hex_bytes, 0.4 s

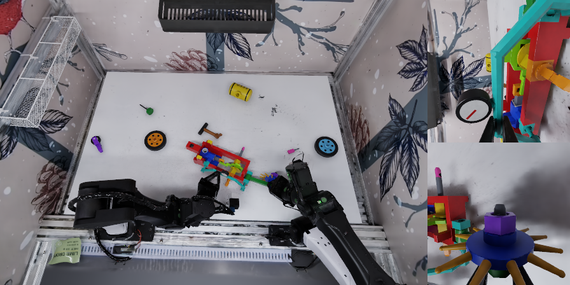R 201 838 249, -32 84 44, 78 50 -38, 25. L 4 813 285, 43 24 87, -10 97 -22, 9. Camera 908, -1 89 45, 100 1 0

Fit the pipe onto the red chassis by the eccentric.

80D8047F8808815801FFB8008068067FF800801FFF
